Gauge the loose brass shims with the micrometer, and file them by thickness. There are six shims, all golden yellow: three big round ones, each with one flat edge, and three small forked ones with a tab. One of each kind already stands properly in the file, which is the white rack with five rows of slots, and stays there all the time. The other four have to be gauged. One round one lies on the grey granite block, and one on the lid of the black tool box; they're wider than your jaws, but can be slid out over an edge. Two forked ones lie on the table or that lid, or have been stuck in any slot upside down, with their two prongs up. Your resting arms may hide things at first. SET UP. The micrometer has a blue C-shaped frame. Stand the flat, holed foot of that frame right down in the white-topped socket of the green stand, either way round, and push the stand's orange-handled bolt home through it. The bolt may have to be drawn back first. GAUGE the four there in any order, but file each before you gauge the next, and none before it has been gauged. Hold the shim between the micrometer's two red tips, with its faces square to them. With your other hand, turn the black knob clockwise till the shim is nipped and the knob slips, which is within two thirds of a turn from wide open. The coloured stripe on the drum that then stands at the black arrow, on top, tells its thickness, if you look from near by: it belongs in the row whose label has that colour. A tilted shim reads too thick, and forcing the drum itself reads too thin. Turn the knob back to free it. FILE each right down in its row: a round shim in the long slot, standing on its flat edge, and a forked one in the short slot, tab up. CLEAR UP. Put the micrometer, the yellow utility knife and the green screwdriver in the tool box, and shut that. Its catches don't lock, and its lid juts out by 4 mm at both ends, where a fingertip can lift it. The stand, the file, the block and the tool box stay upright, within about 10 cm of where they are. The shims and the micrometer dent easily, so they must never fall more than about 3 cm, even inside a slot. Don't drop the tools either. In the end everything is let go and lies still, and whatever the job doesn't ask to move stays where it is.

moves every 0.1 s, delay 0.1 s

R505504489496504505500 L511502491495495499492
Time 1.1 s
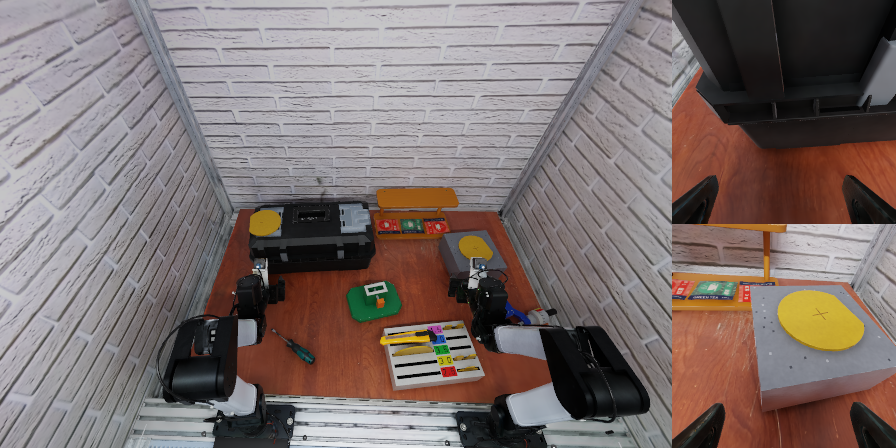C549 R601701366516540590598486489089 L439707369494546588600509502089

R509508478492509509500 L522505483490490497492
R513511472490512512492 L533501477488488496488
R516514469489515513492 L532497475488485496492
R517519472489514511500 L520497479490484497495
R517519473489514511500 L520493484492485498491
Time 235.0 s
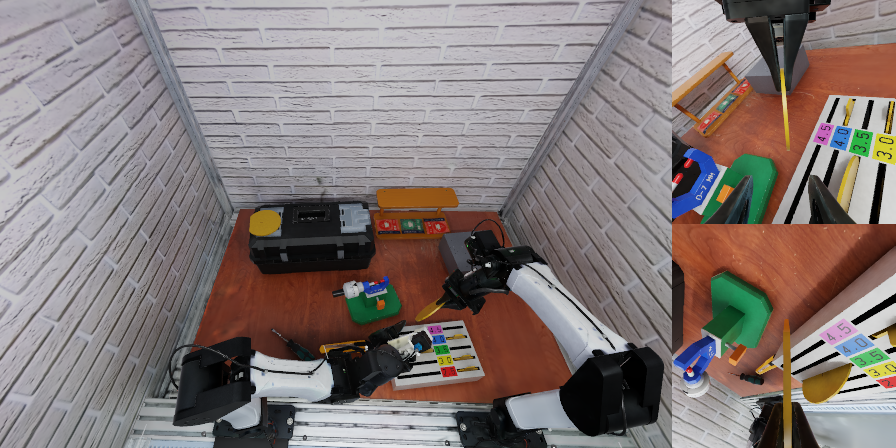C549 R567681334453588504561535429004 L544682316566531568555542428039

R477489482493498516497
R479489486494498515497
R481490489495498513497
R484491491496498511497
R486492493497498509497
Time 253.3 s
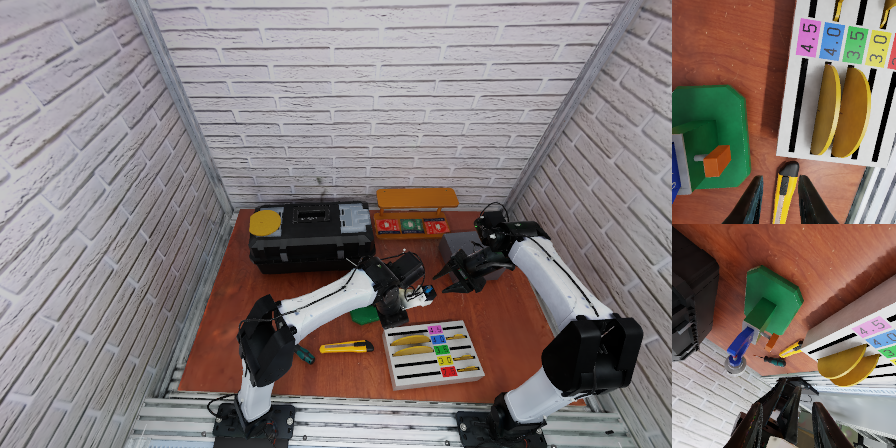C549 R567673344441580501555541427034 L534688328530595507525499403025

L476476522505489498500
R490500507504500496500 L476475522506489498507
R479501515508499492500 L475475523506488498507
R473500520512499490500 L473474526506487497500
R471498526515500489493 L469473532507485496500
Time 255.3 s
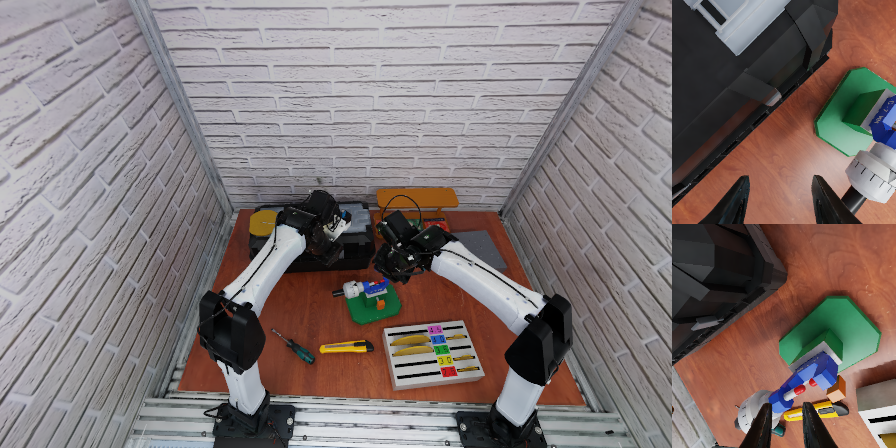C549 R527676357474591532583538459020 L491673369523591535576505436044

R469487524518501496493 L476493531505487498500
R462486525520500496500 L471493536506485498500
R468487521517500498500 L476494530505488498500
R470488520517500498500 L476492530506488498500
R470486521519500497500 L476491531506487498500
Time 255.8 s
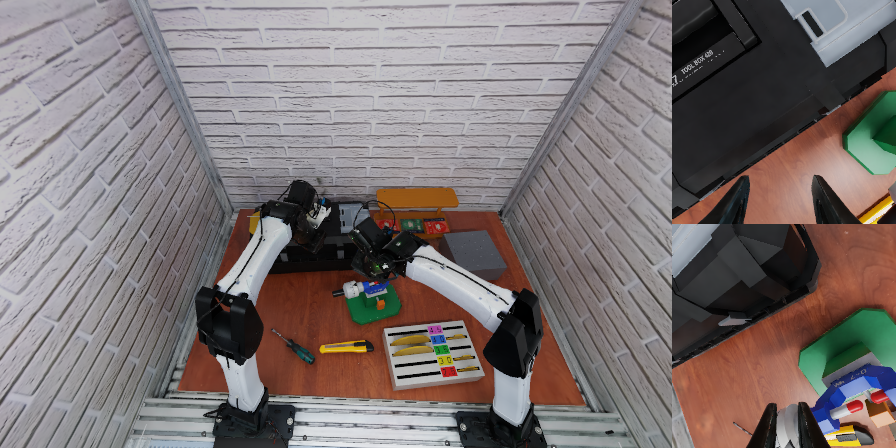C549 R515678360480588543588536468014 L480672379519589541586505449044

R462485522521499497500 L471491536507485498500
R468486518517499498500 L476493530506487499500
R468487518518499498494 L475494530506487499500
R469487520519500498494 L474493531506487499500
R462487520521499497500 L469492536507485498500
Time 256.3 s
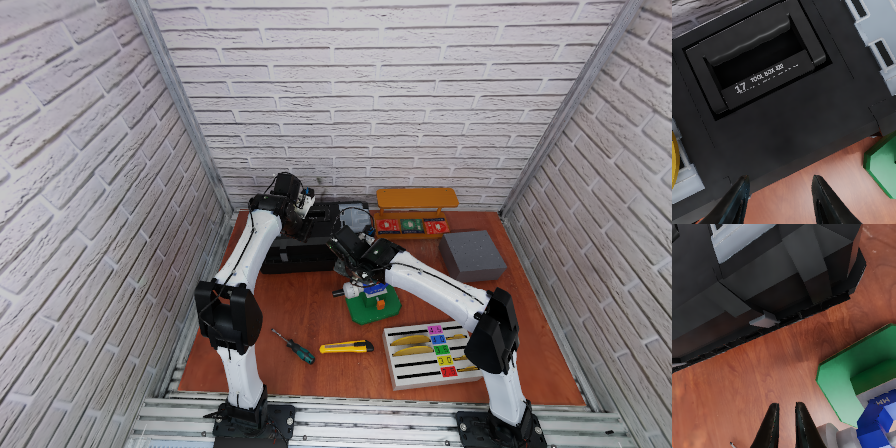C549 R504679363485582555592533477006 L470671389515588546592504462044

R467487516518499499500 L473493530506487499500
R466488515518499499500 L473494529506486499500
R467486516519500499500 L473494531506486498500
R460486518522499499500 L468494535507484498500
R467487514518499500500 L472495529506487499500
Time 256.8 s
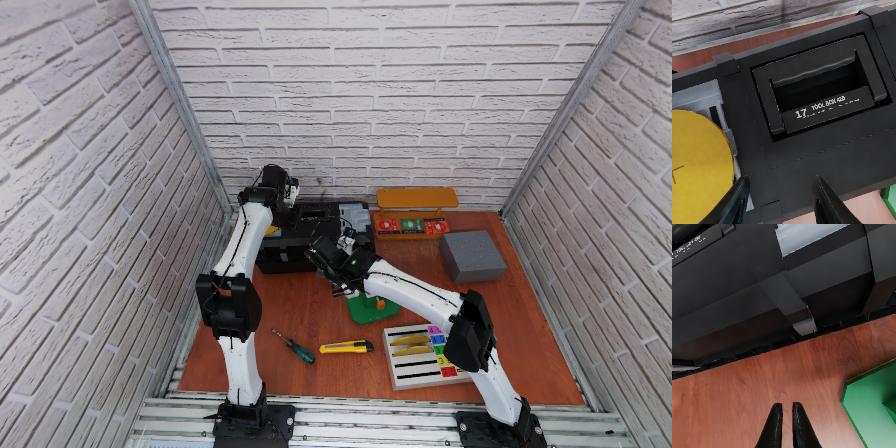C549 R492681366487573567595529486006 L459670400510585552597503477044

R468489512517499501494 L471496528506486499500
R469487514518500502494 L471495530507486499500
R464487515520500502500 L467494535508484498500
R469487512516500503500 L472496528507487499500
R472489510516500503500 L471498528507487499500
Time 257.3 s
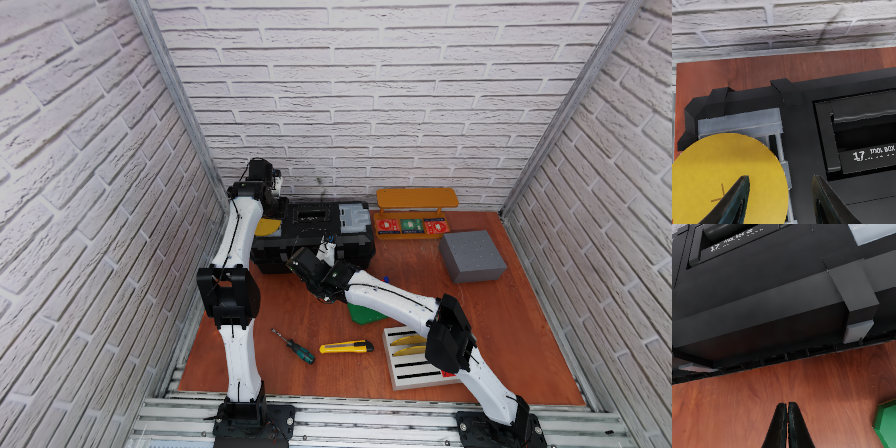C549 R481685367487564576597526495000 L447670410504583556600501492044

R475488510516500503500 L471498530507488500500
R474487512518501504500 L468496535509488500500
R469491511521500504500 L474497527507490500500
R465492511524500504500 L484498514504493501500
R465499511526499503500 L494496508504496501500
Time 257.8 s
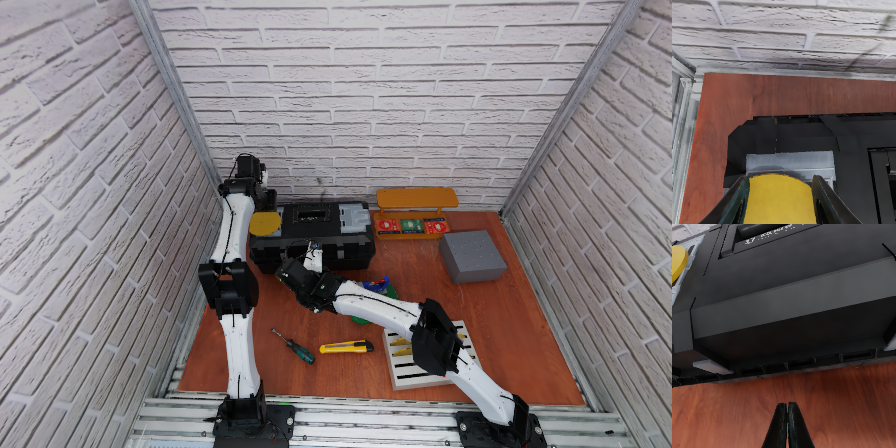C549 R473688369486552584597523502000 L438672418499580560600500502044

R467508510527499501500 L498494506504497501500
R474517511525499499500 L499495506503497501500
R478518512523499499500 L500495506503497501500
R485505509518500502500 L499495505503498501500
R487496510518500503500 L498495505503498501500
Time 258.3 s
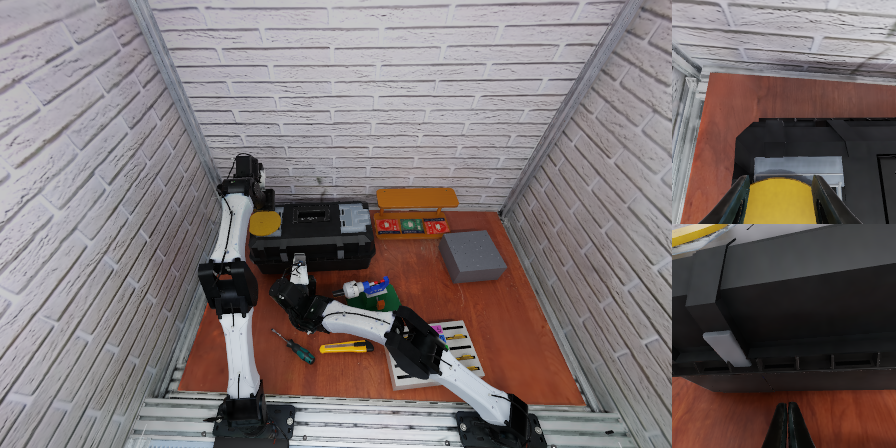C549 R464703371484534593598512512000 L437671418497579561600500505044

R487491511518499504500 L499496504
R489490509516500505500 L500498502
R493497508512500504500
R496496507509501505500
R497493507508502506500
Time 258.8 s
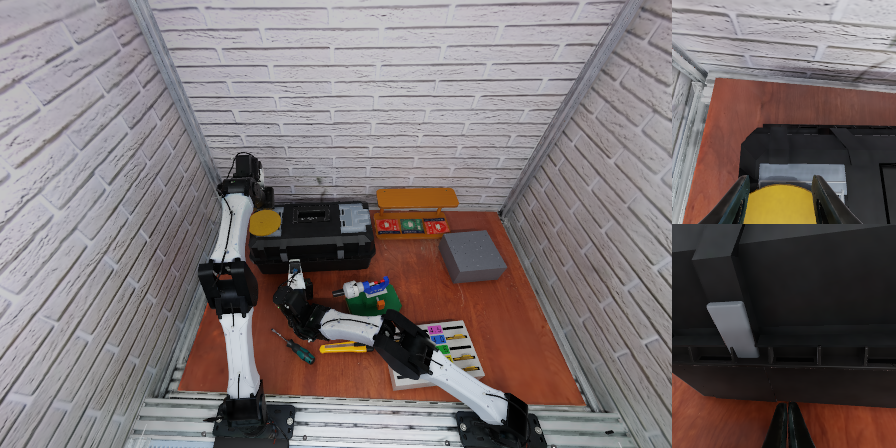C549 R461706373482523596598507517000 L436670419496578563600501506044

R497494507507502506500
R498495507506502506500
R498494507506502506500
R497491507506502507500
R497490508506502507500
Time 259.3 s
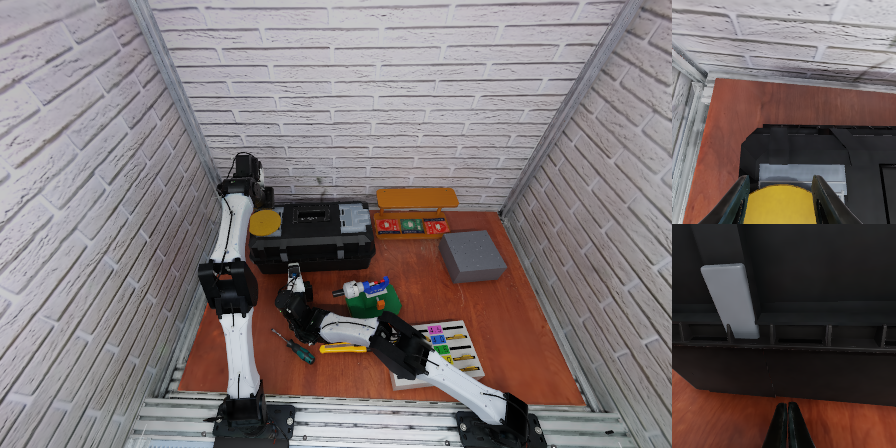C549 R461710374481521596598504518000 L436670419496578563600501506044

R497488507505502508500
R498486506505502508500
R499484506505502508500
R498483506505502508500
R499485506504502508500
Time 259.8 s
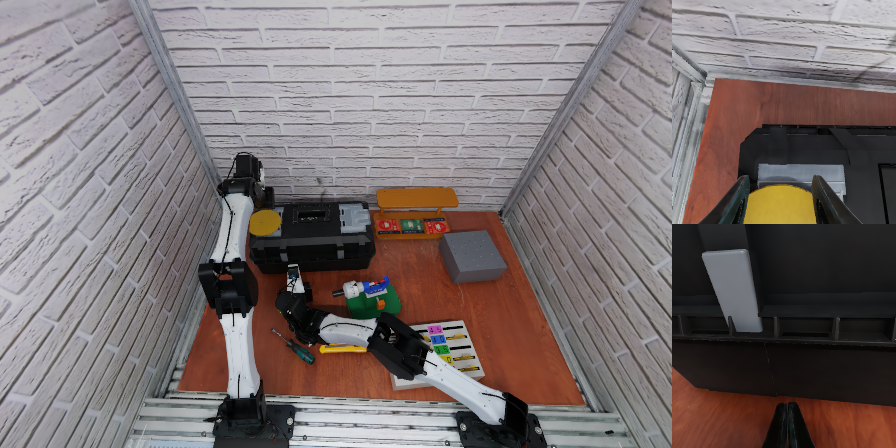C549 R460711374481520596598504519000 L437670420496578563600501506044

R499485506504502508500
R499487505504502507500
R500491504503502505500
R500496501501501503500
hold
